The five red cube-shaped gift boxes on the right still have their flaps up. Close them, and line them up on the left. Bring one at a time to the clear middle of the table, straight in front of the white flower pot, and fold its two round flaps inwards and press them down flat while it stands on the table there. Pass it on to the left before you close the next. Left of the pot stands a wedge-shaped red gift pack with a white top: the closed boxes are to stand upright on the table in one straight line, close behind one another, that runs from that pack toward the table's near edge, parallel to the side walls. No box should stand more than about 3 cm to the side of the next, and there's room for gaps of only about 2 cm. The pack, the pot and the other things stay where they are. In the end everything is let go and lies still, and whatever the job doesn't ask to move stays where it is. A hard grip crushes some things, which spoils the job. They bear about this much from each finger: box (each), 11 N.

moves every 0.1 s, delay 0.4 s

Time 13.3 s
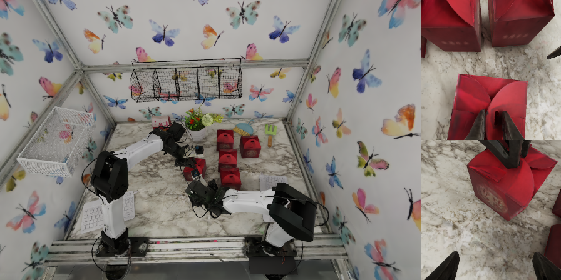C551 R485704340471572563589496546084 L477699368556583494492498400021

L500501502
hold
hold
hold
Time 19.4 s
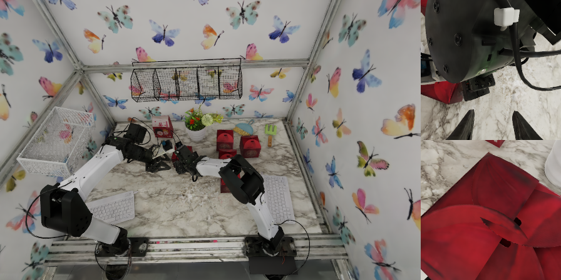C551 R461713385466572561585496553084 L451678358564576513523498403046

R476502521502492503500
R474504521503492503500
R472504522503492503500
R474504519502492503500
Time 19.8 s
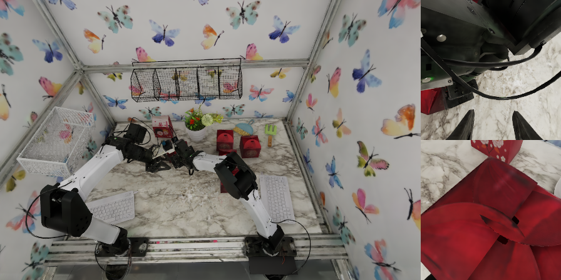C551 R453713395459568561581497558084 L451678358564576513523498403046

R474505518502492503500
R476506515501493502500
R475505515502493503500
R478507511501494502500
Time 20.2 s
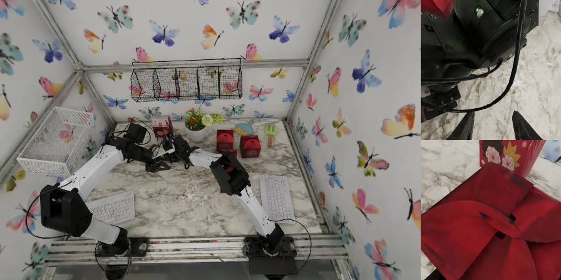C551 R444713404452562561577498563084 L451678358564576513523498403046

R483508507500495501500
R486508505499495501500
R489508503499496500500
R493509500498497500500
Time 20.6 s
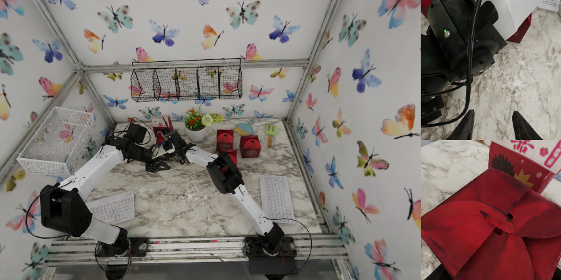C551 R436712411445557561574499567084 L451678358564576513523498403046

R494509500498497499500
R494509500498497499500
R493508502499497500500
R493509501
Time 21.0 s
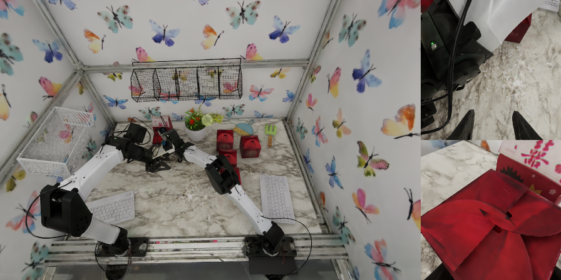C551 R432712413442555560572499570084 L451678358564576513523498403046

R494510501499498500500
R497509499
R499510497498498499500
R499508497498498499500
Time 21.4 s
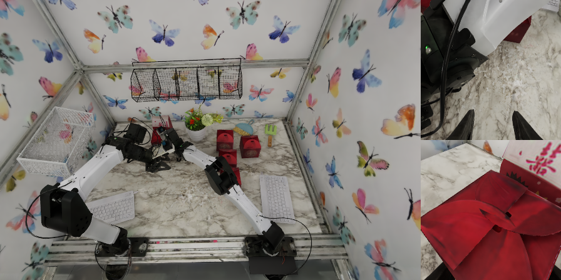C551 R429712415440554560571499571084 L451678358564576513523498403046

R500508497498498499500
R500508497
R500508497
R500507498
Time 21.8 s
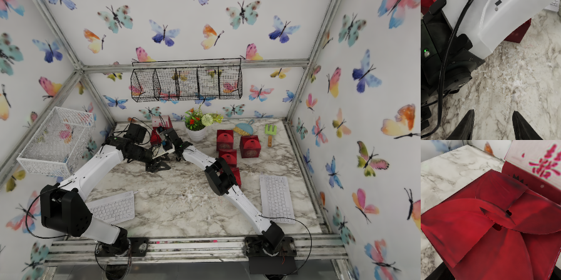C551 R429712415440553559570500571084 L451678358564576513523498403046

R500507498
R500506499
hold
R500498500
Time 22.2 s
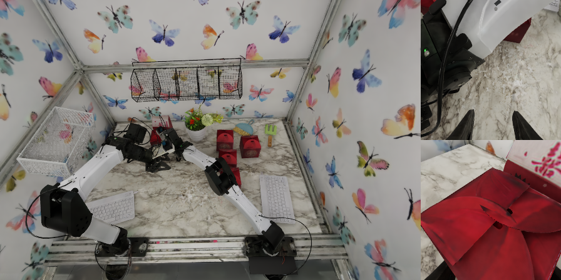C551 R429713415439554558569500572084 L451678358564576513523498403046

R499495501
R499494501
R499494501
R499494501
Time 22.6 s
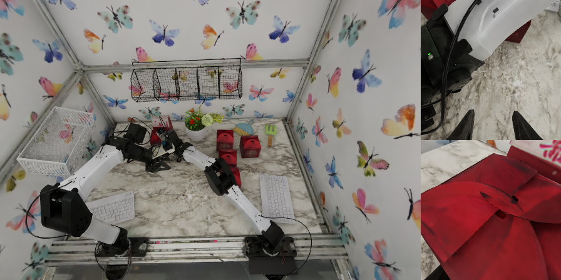C551 R429716414440556557569500572084 L451678358564576513523498403046

R499494501
R499494501
R499495501
R500495501
R500496501
R500497500
R500497500
R511494491500500499500
R523491483499499499500
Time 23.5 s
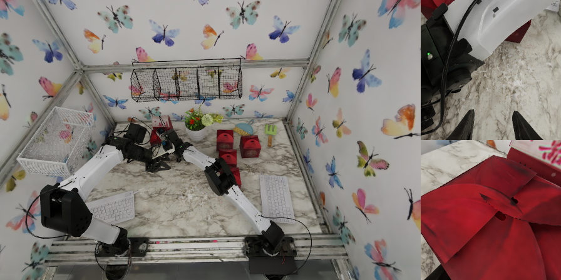C551 R429716414440556557569500572084 L451678358564576513523498403046

R527485480
R527462487503497503495
R527453491505496504495
R532457488503494502500
R522469490502495502500
R523474488501494501500
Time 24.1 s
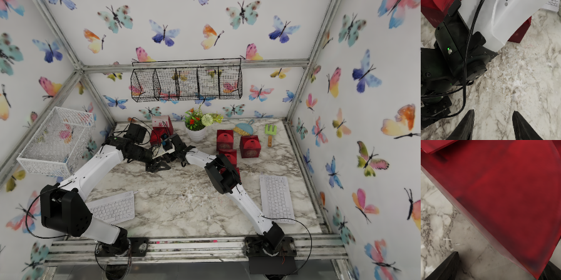C551 R438719407443562553568500573082 L451678358564576513523498403046

R525478483500493500500
R533480477498492498500
R524478485500494499500
R526475485500494500495
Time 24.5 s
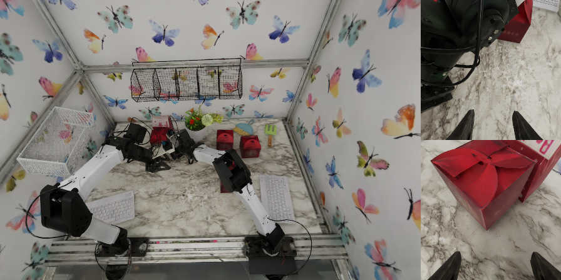C551 R447709405440560553566500575079 L451678358564576513523498403046

R529479481499493499495
R536483475497492497500
R527485481498494498500
R527484481498493498500
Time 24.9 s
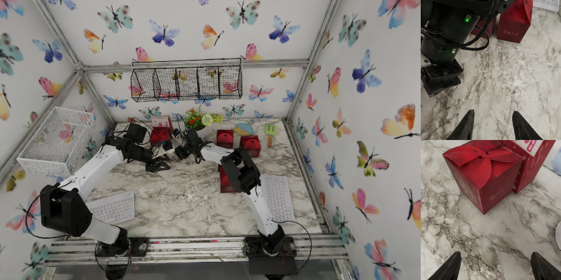C551 R456704401439561550562499578077 L451678358564576513523498403046

R529486477497492498500
R536488472496491496500
R528489478497493497500
R528486477497492498494
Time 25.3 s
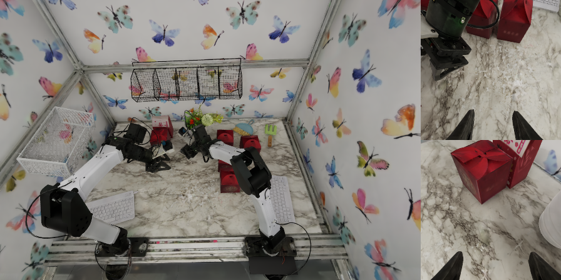C551 R465698397437562547559498581075 L451678358564576513523498403046

R529489474496491498494
R537490469495490497500
R528492475496492498500
R528491474496492498500
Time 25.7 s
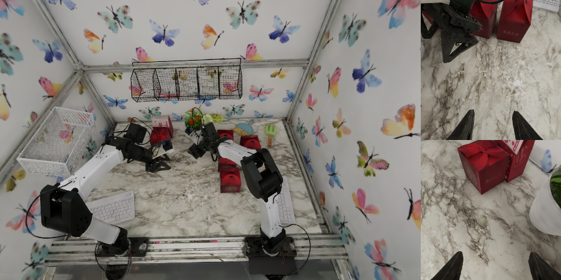C551 R476693393436564542553497585071 L451678358564576513523498403046

R529492471496490497500
R536493468495489497500
R528494473495492498500
R527494471495491498493
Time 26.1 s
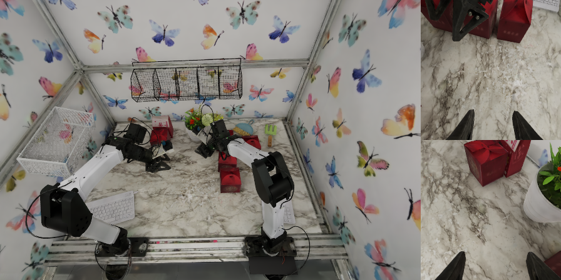C551 R484688390435565540549496587069 L451678358564576513523498403046

R528496468494489498493
R536496464494488497500
R528498470494491498500
R527498467494489498500
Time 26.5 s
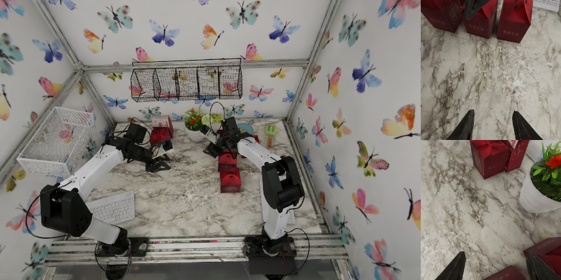C551 R494684386435567536544495590066 L451678358564576513523498403046

R527500464494488498500
R534498461494487498500
R526496468495490499500
R524497465494488499491
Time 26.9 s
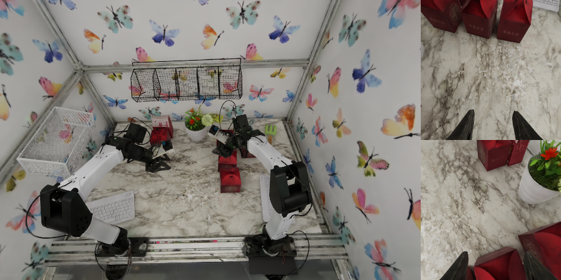C551 R505681382435569532538494592063 L451678358564576513523498403046

R525500463494486498491
R532499461494485498495
R524496468495488499500
R521499465496487499495
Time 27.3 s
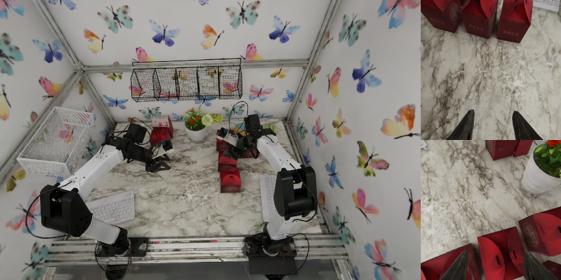C551 R515680376435572526531494595059 L451678358564576513523498403046

R521503462496485498495
R525506460496484498500
R520505465495488499500
R513509466495488499494
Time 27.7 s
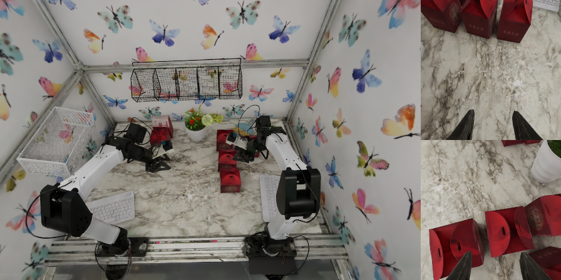C551 R526681371437575519521494598053 L451678358564576513523498403046

R508513467494489498494
R508515468493491498500
R509515471493492498500
R507513473493494498500
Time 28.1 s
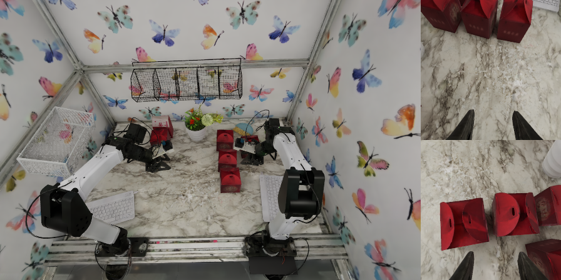C551 R534683365438577512509491599046 L451678358564576513523498403046

R506511475493495498500
R504511475492496499500
R504509476492496499500
R504510476492496499500
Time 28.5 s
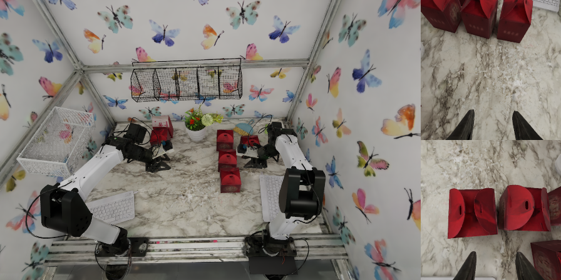C551 R537686362439579509502490599045 L451678358564576513523498403046

R504510476492497499500
R502508477491498500500
R501506478491499500500
R499503480492499500500
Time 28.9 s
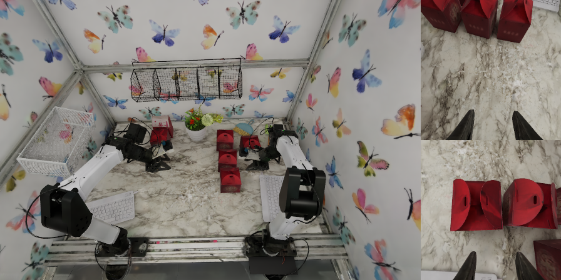C551 R538688361441580508498489599045 L451678358564576514523498403046

R499503480491499501500
R498503480491500501500
R498503480491500501500
R498502482492500501500
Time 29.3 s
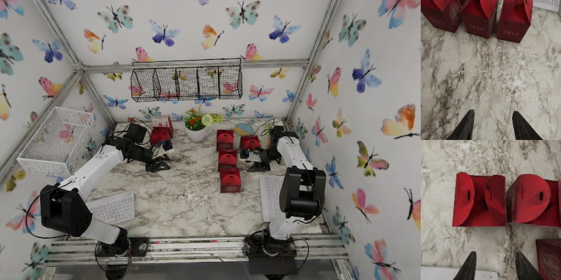C551 R539689360442581507496489599045 L451678358564576514523498403046

R499500487494500501500
R499499493497500500500
R500499496
hold
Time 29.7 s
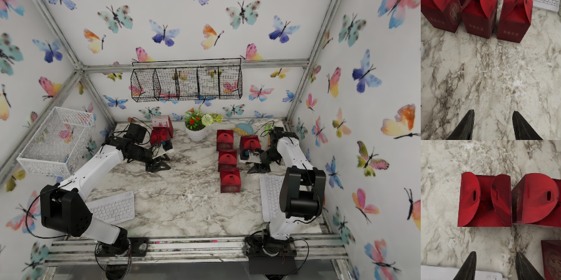C551 R539690357441581502496494600045 L451678358564576514523498403046

hold
hold
hold
R499516502
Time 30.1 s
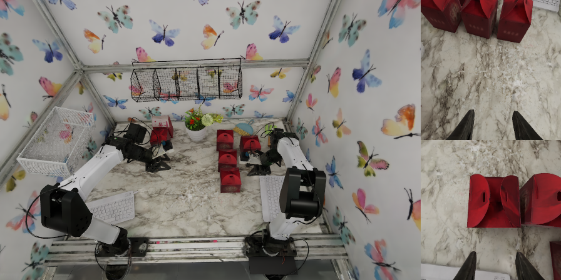C551 R539690355441581500496497600045 L451678358564576514523498403046

R498531502
R497538503
R496541508503501500500
R496544512503501500500
R497535513503501500500
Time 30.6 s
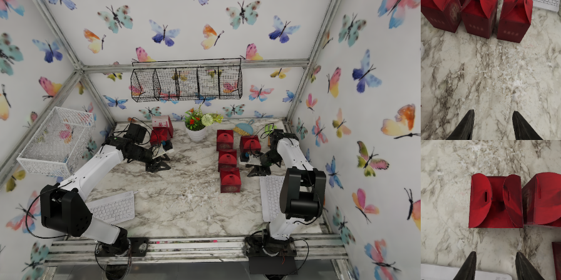C551 R539694353441581499496499600045 L451678358564576514523498403046

R490526513503501500500
R483519513504501500500
R474514507502505501500
R470510503501510502500
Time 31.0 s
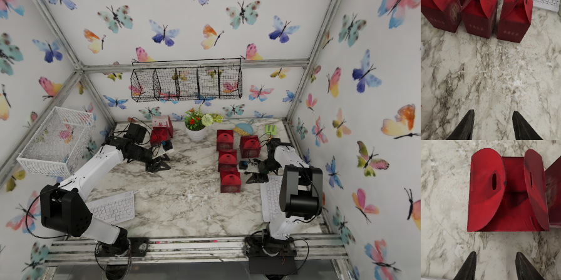C551 R539706352441581498497500600045 L451678358564576514523498403046

R464504502502518503500
R458497505504524503500
R468494511505520503500
R467494519504521504500
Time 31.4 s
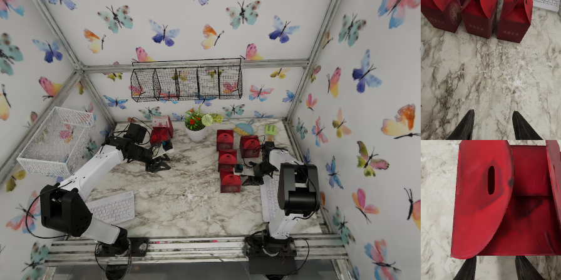C551 R531712350442581500500500600045 L451678358564576514523498403046

R464497522504521504500
R463498519504519504500
R459495521504515504500
R459492529505514504500
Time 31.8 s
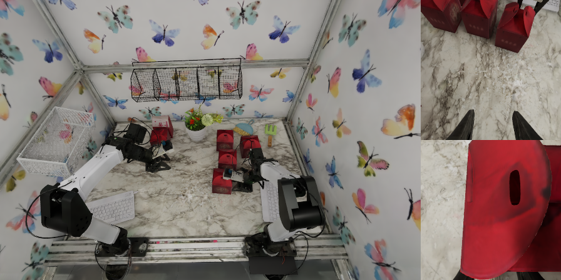C551 R522711348442581510515499599045 L451678358564576514523498403046

R462493529506512504500
R458493531506508504500
R457492534506507504500
R461490533506505504500
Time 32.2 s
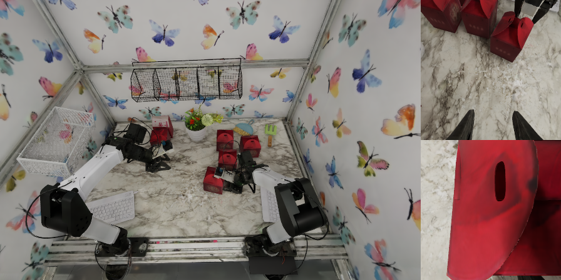C551 R511712349443580516527499596045 L451678358564576514523498403046

R462491530506504504500
R463492527506503503500
R463493525506501503500 L510503509500507502500
R465493524506501503500 L519507518500515504500
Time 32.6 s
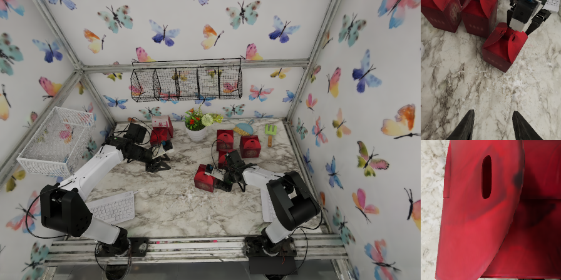C551 R500713353443580519530499595045 L451678358564576514523498403046

R489492516505502503500 L525508523500521506500
R510492507505502503500 L526510517499525507500
R512491494504508504517 L525509510499526508500
R507487483504514506517 L524509506499527508500
